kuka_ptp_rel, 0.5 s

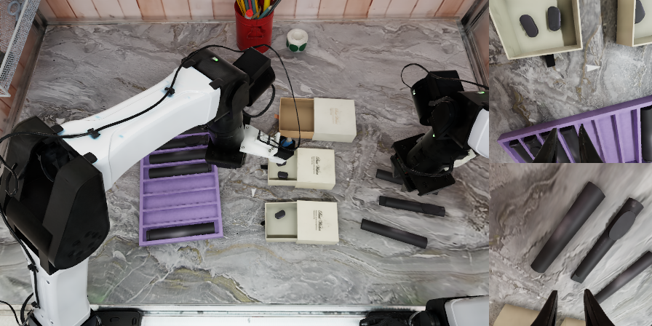R joints 3 92 60 -58 1 75, 266 -292 65, -1 0 -100, -95 -31 1, 28. L joints -39 120 100 -68 4 61, 309 38 76, -3 -6 -100, -98 18 2, 22. Camera 29 8 693, 40 1 -92, 0 -100 -1

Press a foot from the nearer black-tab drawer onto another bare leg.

R: PTP_REL {A1 -6.13, A2 2.68, A3 2.27, A4 0.25, A5 -0.37, A6 14.05}
R: GRIP(27.2)
L: PTP_REL {A1 -3.11, A2 5.05, A3 7.46, A4 -2.04, A5 -0.27, A6 -2.69}
L: GRIP(21.2)
